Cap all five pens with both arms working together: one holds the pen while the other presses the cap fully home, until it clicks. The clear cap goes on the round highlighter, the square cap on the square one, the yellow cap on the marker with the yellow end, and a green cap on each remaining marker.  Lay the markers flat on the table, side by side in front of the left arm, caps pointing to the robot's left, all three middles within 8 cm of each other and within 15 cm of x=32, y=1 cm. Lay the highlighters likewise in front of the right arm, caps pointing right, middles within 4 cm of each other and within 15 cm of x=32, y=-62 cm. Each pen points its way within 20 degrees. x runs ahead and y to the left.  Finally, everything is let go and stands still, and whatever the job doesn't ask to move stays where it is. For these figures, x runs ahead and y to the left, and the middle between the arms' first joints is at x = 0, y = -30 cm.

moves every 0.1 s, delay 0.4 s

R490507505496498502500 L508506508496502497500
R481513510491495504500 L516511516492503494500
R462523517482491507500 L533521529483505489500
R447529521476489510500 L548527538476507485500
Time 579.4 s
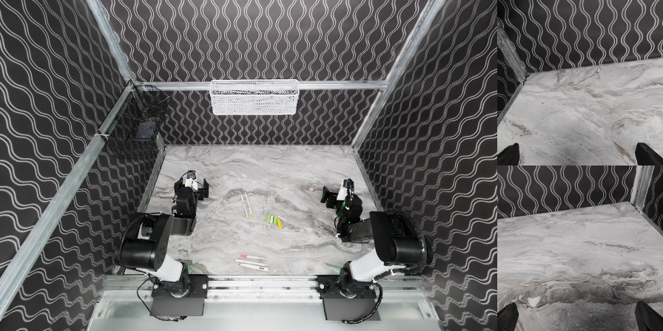C551 R597702380510529595599507487093 L436692385488523597598517509094

R432537512467487510460 L561536535467506481460
R427545500460487509460 L567547525459505480460
R425545480455489506460 L569552506453501482460
R426542466452490503470 L568553491449499484468
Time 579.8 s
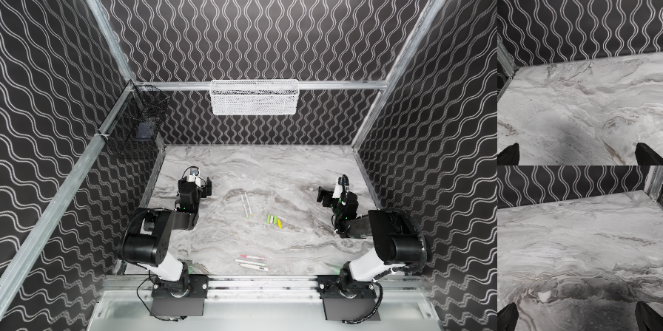C551 R590704383504537593599509492093 L442695391492531595599513504094

R432534447451491498479 L563548472447495488478
R439527436450492494494 L559543459446492492493
R451518421451493489500 L551536442445488497500
R460511412451494484500 L546530429444486502500
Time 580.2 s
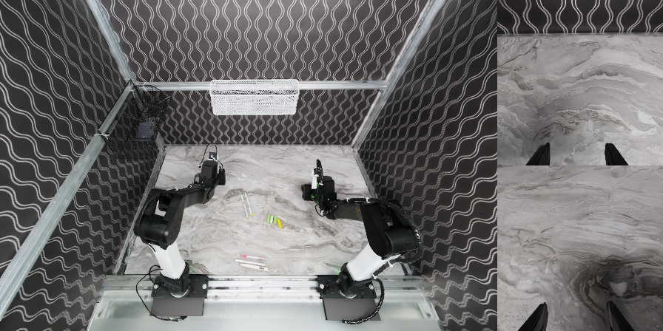C551 R568711388487560579599516504046 L461700404506554584600496495046

R475508408455496480500 L534527419446484507500
R486506409458497478500 L524525414449483512500
R501516427468499481500 L507530426460486512500
R511524447477501484500 L495534442470489511500
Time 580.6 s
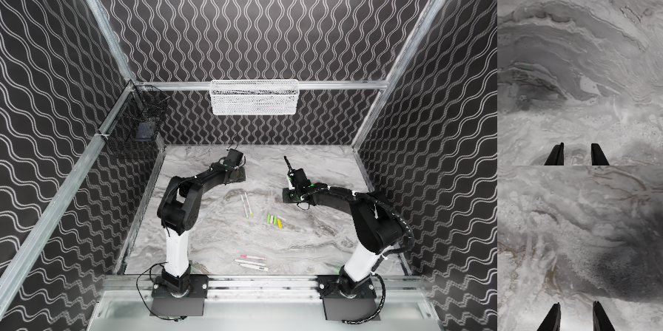C551 R541715374480588542598516513025 L488709400514586548598483502024

R515520467485503489500 L487525462480491509500
R513513479490503493500 L486516476487494507500
R510507484493502495500 L488509482490496506500
R509505486494501495500 L490506485492497505500
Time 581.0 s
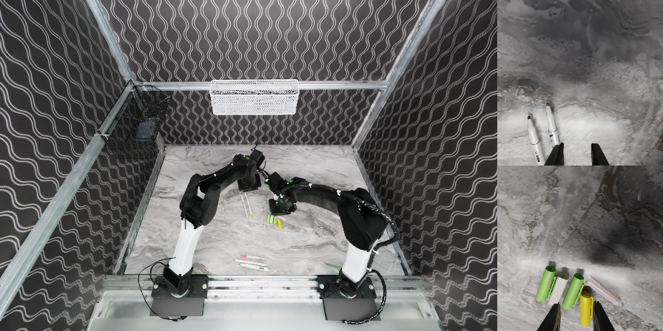C551 R531716354492599511598506517025 L502715383507599514598490517024

R508505486494501495500 L490506486493497505500
R508505486494501496500 L490506487493498504500
R507504488495500496500 L491506488494498504500
R505503491496500497500 L493505490495499503500
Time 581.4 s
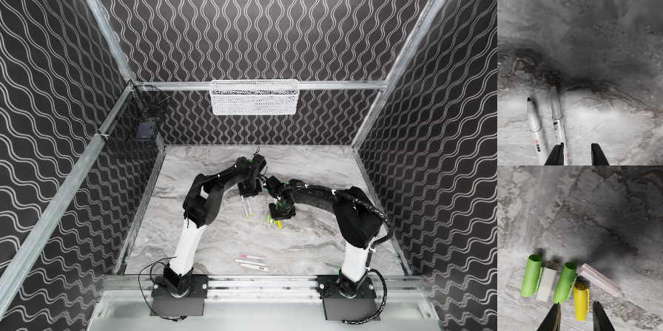C551 R532719351496600505599503515025 L501719378504600506598495521024

R503502495498500498500 L495503493496499502500
R501501498 L497502496
L498501499
hold
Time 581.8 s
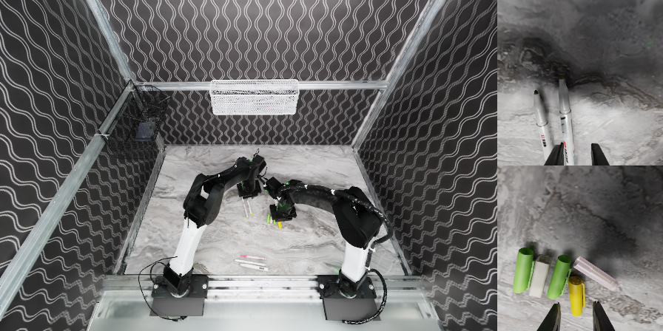C551 R534720349499600502599501514025 L499720376502600502597498523024

hold
hold
hold
hold
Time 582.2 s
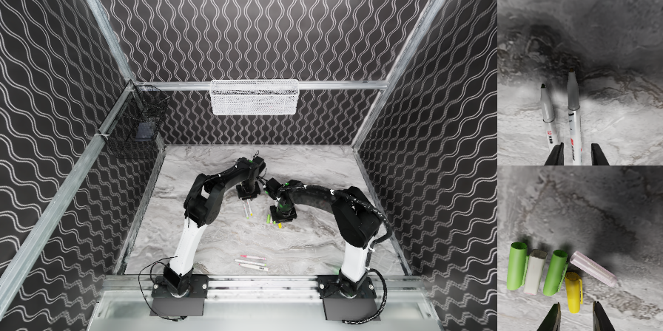C551 R534720348500600501599500514025 L498721375500600499597500524024

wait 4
R500502498500498500500 L502502501
R501504495499497500500 L503505502501499499500
R501506496 L503507502
R500505499 L502509502
R498505502 L502510501
R497506502 L501511499
R498507501 L500512499
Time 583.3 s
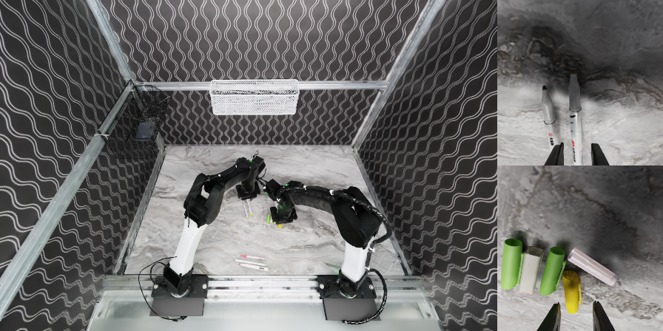C551 R534721347501600500599499514025 L498721375500600499597500524024

R498508501 L500512498
R498507501 L500510498
R498507501 L500507498
R498505501 L500505499
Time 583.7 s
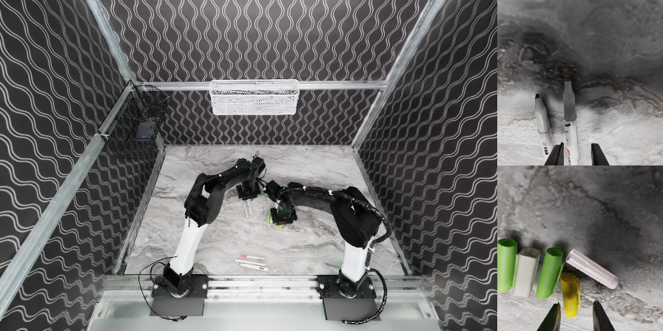C551 R535723346501600500599499515025 L499723376501600500597499524024

R498503501 L500504499
R498502501 L500504498
R498501501 L500504498
R498501501 L500504498
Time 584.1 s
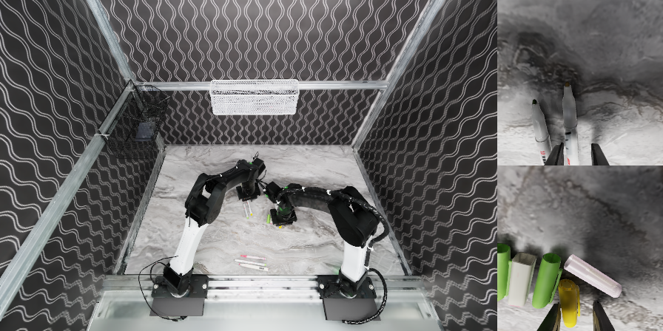C551 R535725346501600500599499515025 L499724376501600500597499524024

R499501501 L500502499
hold
hold
hold
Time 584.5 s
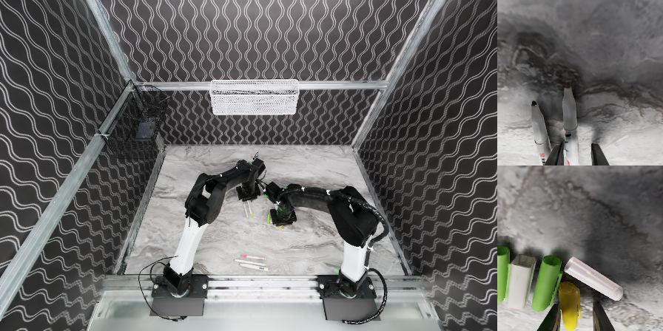C551 R535725346501600500599499515025 L499725375501600500597499525024

hold
hold
R500501501 L500502500
R500502501 L500503499
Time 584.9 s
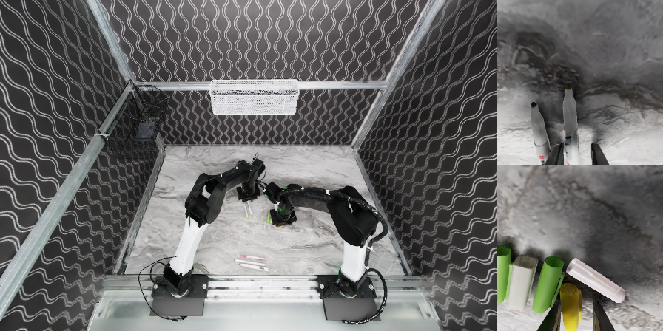C551 R535725346500600500599500516025 L499725375501600500597499525024

R500502500500501500475 L500502500
R500501500500501500475
R500500500500500499488
R501500500500500499488
R501500500500501499488
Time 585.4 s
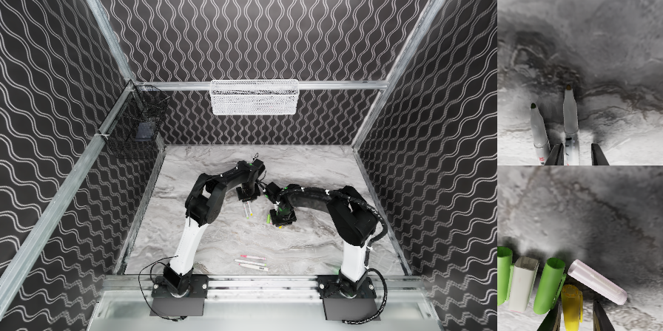C551 R534726346500600500599500516019 L498726375501600500597499525024

L500500501501500500477
L500500501501500500477
L500500501501500500492
L500500501500500500492
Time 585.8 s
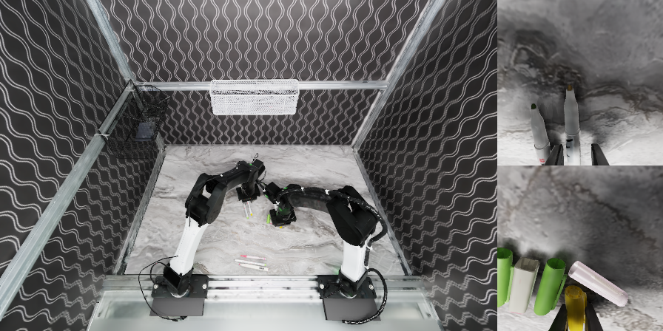C551 R534726346500600500599500516012 L498726375501600500597499525024

L500500501500500500492
hold
hold
hold
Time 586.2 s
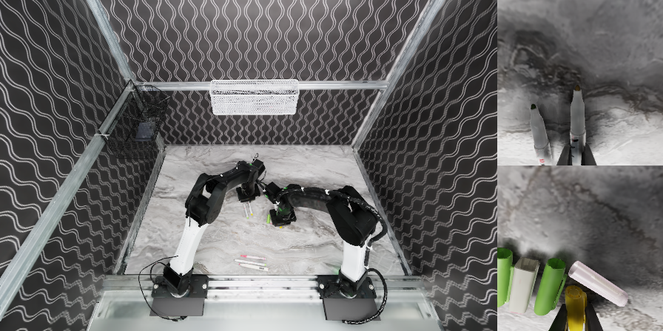C551 R534726346500600500599500516012 L498726375501600500597499525009

hold
L502494502
L503488504
R499494502 L505474507
R497488503 L505461507
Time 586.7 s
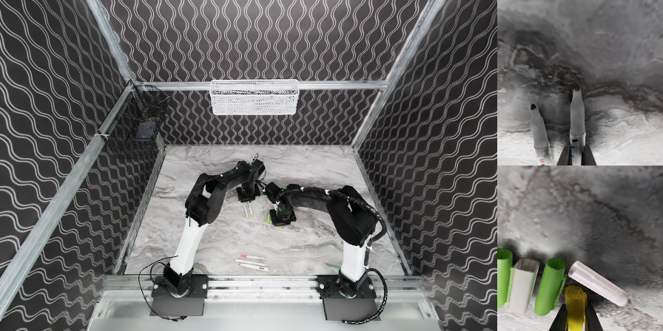C551 R534726346500600500599500516012 L498726375501600500597499525009

R495474506 L503456504
R492462508 L500458498
R493454507500500503490 L508465482498502491492
R496451503500500504490 L519467470500503481492
R495456513495504519490 L526472458502506471492
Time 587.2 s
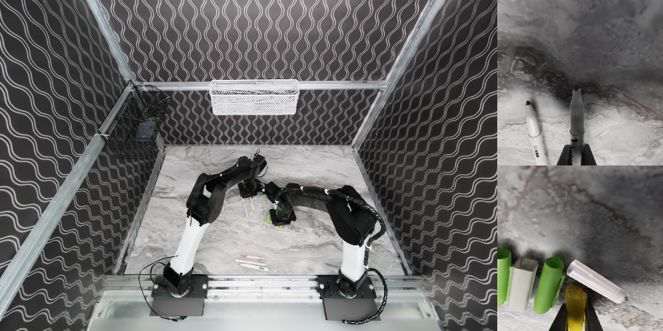C551 R534725347502600499599498516012 L501719379503600502597497525009

R490459526492509534490 L538467460508508462492
R488467544493511548490 L542469459511510457492
R484473554497509556490 L541474458512512455492
R464478551504504557490 L534478458512512457492
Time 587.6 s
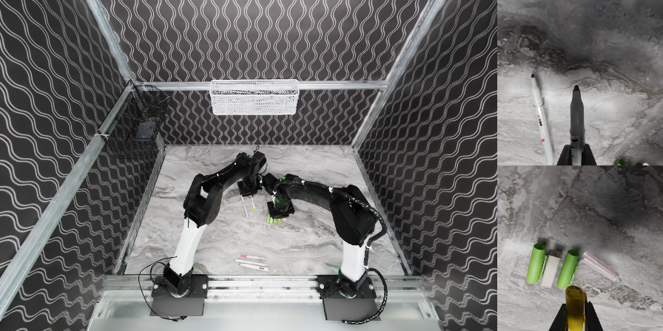C551 R531715350501600499599499515012 L502714373508600498596492525009

R448484546509500554490 L530477459512513459492
R436493523508496539490 L527473470513512465492
R434495509507496527490 L525470478512511470492
R447490497507497518490 L522470492511508477492
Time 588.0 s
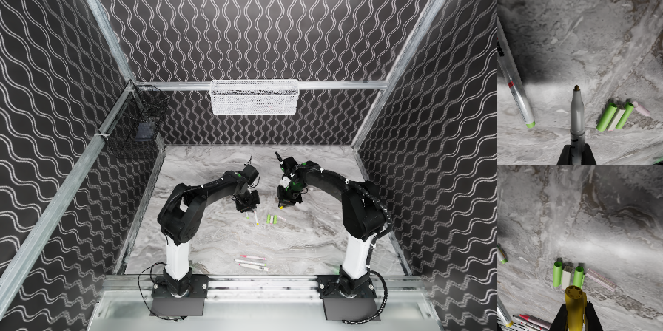C551 R534709361471595493596529497012 L506713357535593499592465520009

R460486491506498514490 L518473499509505483492
R478486491505499511490 L515476503507504488492
R488482495506500510490 L512479503506503491492
R490477497507499510490 L510480501505503492492
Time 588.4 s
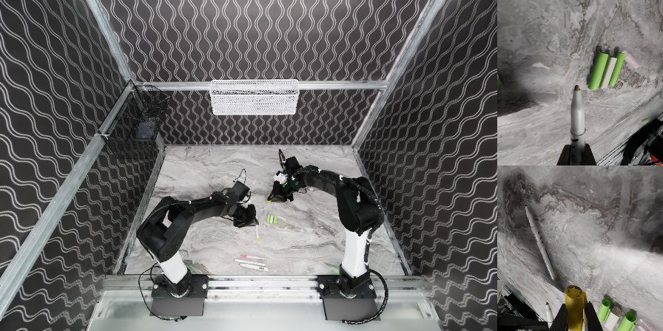C551 R520711369438579497579562495012 L509713342561579498579440510009

R490473498508498510490 L509481501505503493492
R489471501508498510490 L507484501504502494492
R489473503508498509490 L505490500503502496492
R490475503507498509490 L502496500
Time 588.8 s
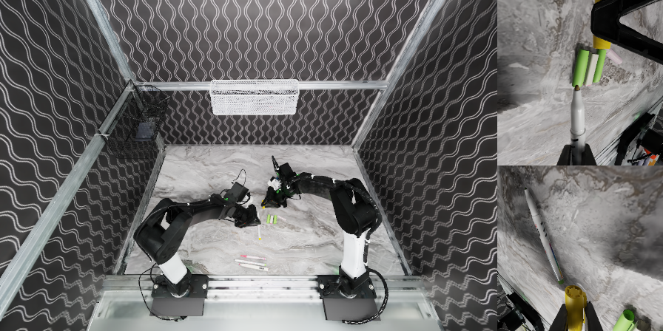C551 R515715364437577496577563494012 L511711342566575499575434506009

R491476503507497508490
R492477503507497508490
R492477503507497508490
R492479503507497508490
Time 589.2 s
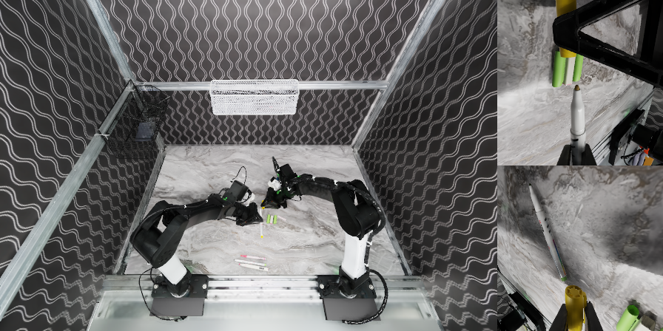C551 R515714363436577497577564494012 L513707342570571501571430502009

R494485502505498506490
R496494501503498503490
hold
R500502499
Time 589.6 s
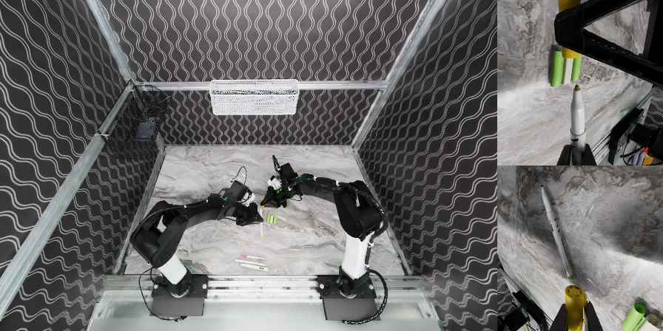C551 R513711364433574499574567496012 L513707342571571501571429502009

R501503499
R501503499
R501502500
hold
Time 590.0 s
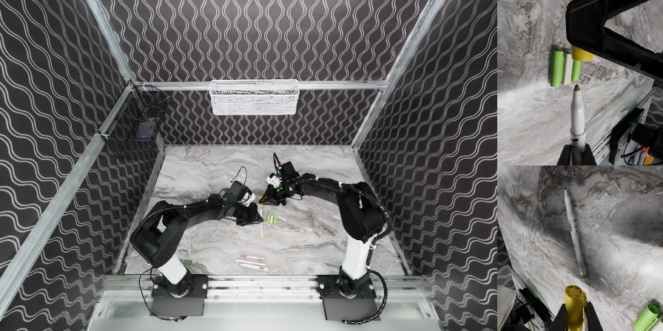C551 R512707364430571500571570500012 L513707342571571501571429502009

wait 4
R498501498499499500490
R495500497499497500490
R495500497
R496500498
R497500500
R498500501
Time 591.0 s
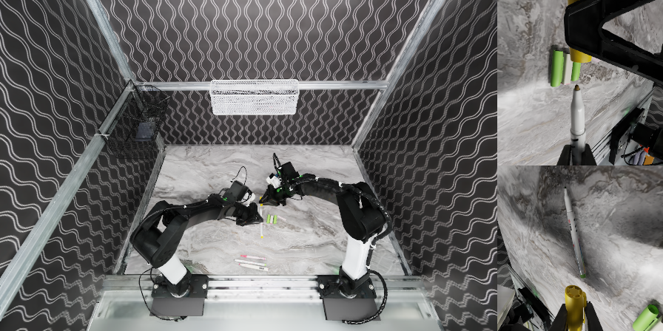C551 R512708364430571500571570501012 L513707342571571501571429501009

R498501501
R499503500
R500503499
hold
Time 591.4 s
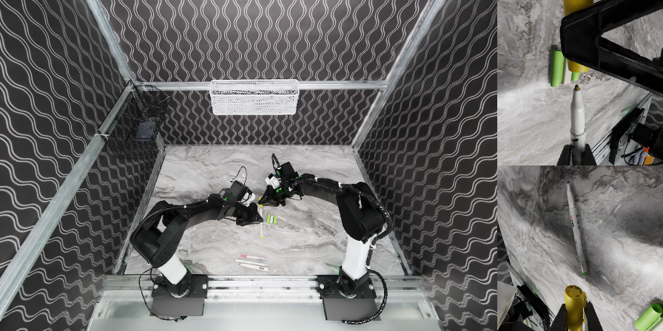C551 R511707363430571499571570502012 L513707342571571501571429501009

hold
hold
hold
R499500499
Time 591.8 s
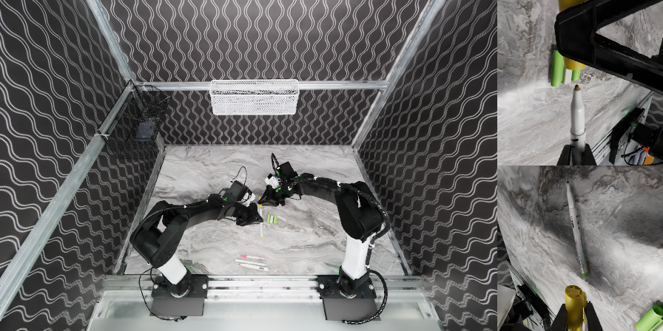C551 R511708363430571498571570502012 L513707342570571500571430502009

R499500498
R499500497
R500500497
R501500497
R501500497
R502500496
R502500495
R502500494
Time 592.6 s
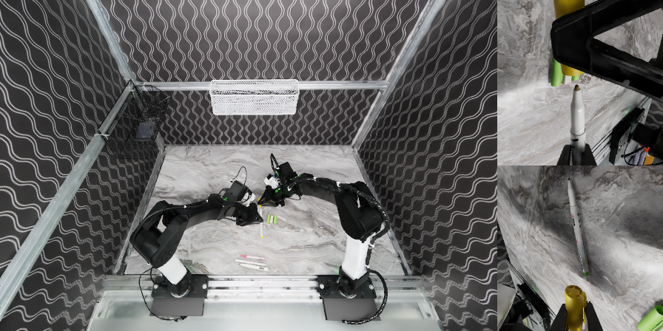C551 R510708363430571497571570502012 L513707342570571500571430502009

R502499494
R502498493
R502497493
R502495494 L502498502
R502494494 L502498502
R502494494 L502498502
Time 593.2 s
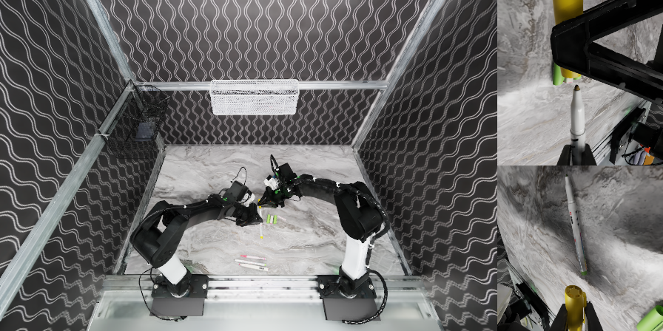C551 R510709362430571497571570502012 L512707342570571500571430502009

R503494494 L502498502
R503495494 L502498502
R502496495 L502498502
R502499497 L501498502
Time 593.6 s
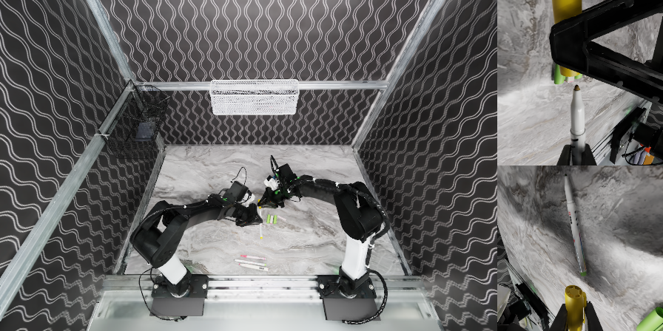C551 R510709362430571497571570502012 L512708342570572500572430502009

hold
R501501502
R501501502
R501501502
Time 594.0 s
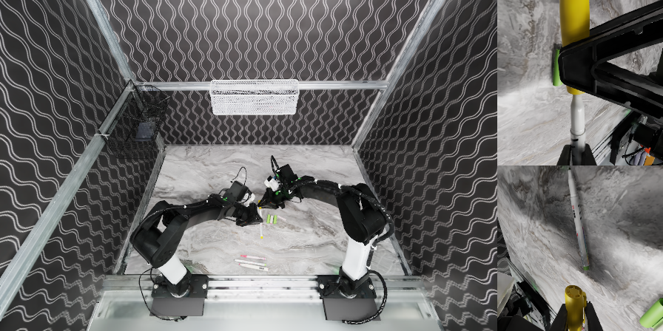C551 R510708360430571497571570502012 L512707342570571500571430502009

R501501502
R501501502
R501501502
R501500502
R501501502
R501501502
R501501499
R501500495
R501501490
R501501486
R501501483
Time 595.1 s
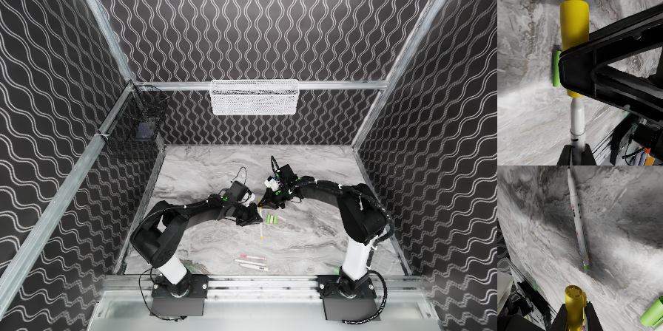C551 R511708360430571497571570502012 L513707342570571501571430502009

R501501483
R500501483 L500500505
R499501482 L500500510
R499501485 L500500513
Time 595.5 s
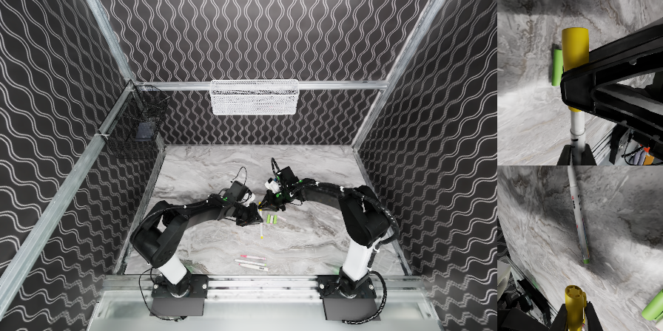C551 R511708357429571497571571502012 L513707342570571500571430502009

R499502483 L500501517
R497503483500496499490 L499503517
R496504484499495499490 L498503517500496500492
R495503484499493500490 L498502517500494501492
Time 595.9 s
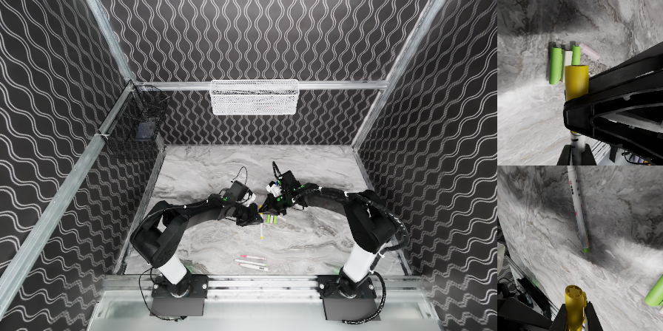C551 R512707353430571500571570500012 L513707341571571499571429500009

R495503483499493500490 L498502517500494501492
R495503483499493500490 L498502516500494501492
R495503483499493500490 L498502516500494501492
R495503485499493500490 L498502515500494500492
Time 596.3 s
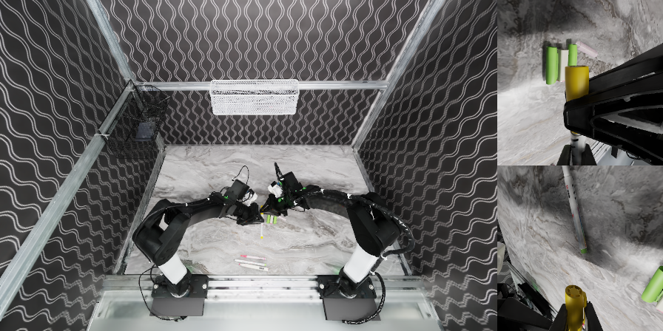C551 R512707353430571503571570498012 L514707342571571496571429497009

R496502485498493500490 L499500515501494500492
R496501485498493501490 L498500515501494500492
R496501485498493501490 L498500515501494501492
R495501493498493501490 L499500507502494501492
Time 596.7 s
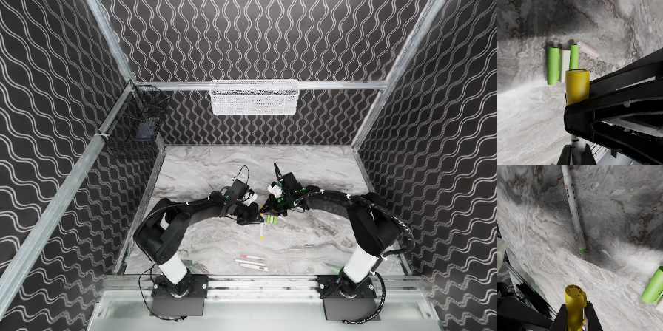C551 R512707353431572504572569498012 L514707342571571496571429498009

R496501502498493501490 L499500498502494501492
R495501508498493501490 L499500492502494501492
R495501514498494501490 L498501485501495500492
R497502512498496501490 L499501485
R500503511 L500502486
R502503506 L501502492
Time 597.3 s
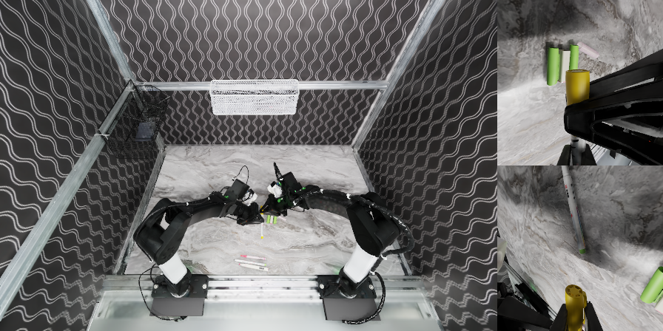C551 R512707353431572502572569500012 L513707342571571497571429500009

R502503501498503501490 L501502497501503501492
R503503502498503501490 L501502497501503501492
R503503502498503501490 L502502495501504500492
R503502503498503500490 L503501496501504500492
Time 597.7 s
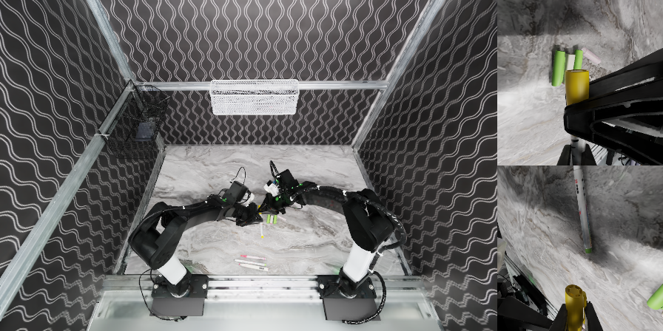C551 R510707353431572497572569505012 L513707342571571502571429504009

R503502503498503500490 L503501496501504500492
R503501503498502500490 L503501496501504500492
R503501503 L503500496501503500492
R503501503 L503500496501503500492
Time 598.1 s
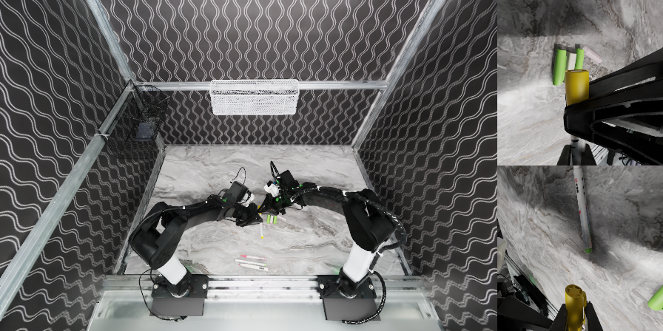C551 R510707353430571497571570504012 L512707342570571502571430504009

R503501503 L502500496501503500492
R502501502 L502500497
R501501501 L501500498
L501500498
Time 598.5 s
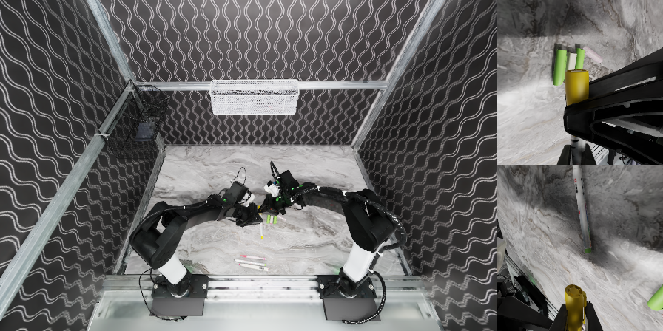C551 R510707353430571498571570504012 L512707342570571501571430504009

L501500498
L501500498
L500500498
L500500498
L501500498
L501500498
L500500498
R500501501500501500524 L500500498
R500501501500501500524
R500501501500500500520
R499500502
R498499502 L498501501498497500492
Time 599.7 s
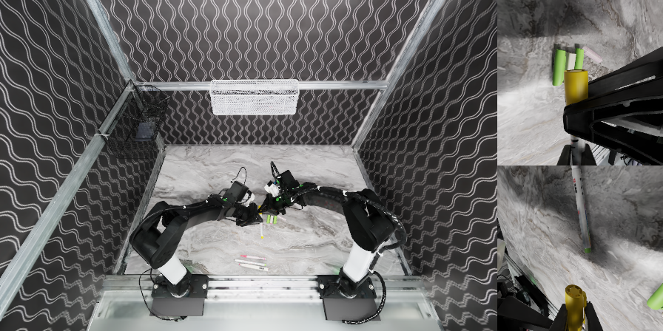C551 R510707353430571497571570503012 L513707342570571501571430503009

R498498503 L498501501498497500492
R498497503 L498501501498497500492
R504492503 L498501501498497500492
R509486503 L498502500
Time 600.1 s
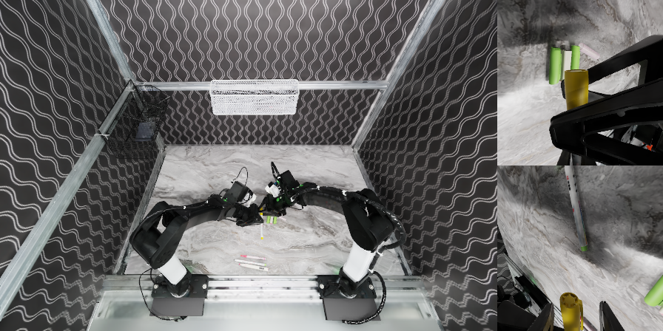C551 R511708352431572496572570500036 L513707341570571500571430499009

R517478502 L491504508496493503492
R522470501 L484506516493487506492
R519474501508495496500 L470510530488476512492
R515486501512490491500 L457513543484467517492
